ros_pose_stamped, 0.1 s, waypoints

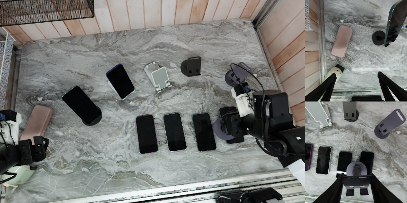R 279 -276 151, 47 6 -88, 11 -99 -1, 57. L 271 363 173, 41 0 -91, 0 -100 0, 93. Camera 151 2 771, 33 -4 -94, -13 -99 -1
right_pose: {position: {x: 0.2786, y: -0.2765, z: 0.1506}, orientation: {x: -0.968, y: -0.053, z: -0.244, w: 0.020}}
right_gripper: {position: 0.0572}
left_pose: {position: {x: 0.2714, y: 0.3628, z: 0.1730}, orientation: {x: -0.977, y: 0.002, z: -0.211, w: 0.001}}
left_gripper: {position: 0.0933}

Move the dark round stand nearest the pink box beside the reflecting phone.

right_pose: {position: {x: 0.2847, y: -0.3192, z: 0.1603}, orientation: {x: -0.957, y: -0.092, z: -0.272, w: 0.033}}
right_gripper: {position: 0.0333}
left_pose: {position: {x: 0.2719, y: 0.3628, z: 0.1734}, orientation: {x: -0.977, y: 0.003, z: -0.212, w: 0.001}}
